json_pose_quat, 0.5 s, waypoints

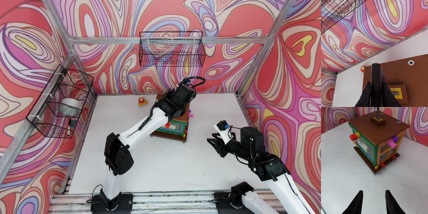R 217 -176 259, 66 55 -51, 63 -77 -2, 34. L 442 -5 317, 89 7 -44, -17 -86 -48, 15. Camera -119 63 905, 63 -1 -77, -2 -100 -1
{"right": {"position": [0.217, -0.176, 0.259], "rotation": [0.173, -0.821, -0.288, -0.462], "gripper": 0.034}, "left": {"position": [0.442, -0.005, 0.317], "rotation": [0.167, -0.824, 0.205, -0.501], "gripper": 0.015}}

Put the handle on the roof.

{"right": {"rotation": [0.172, -0.821, -0.288, -0.462]}, "left": {"position": [0.442, -0.005, 0.311], "rotation": [0.168, -0.824, 0.206, -0.501], "gripper": 0.000}}
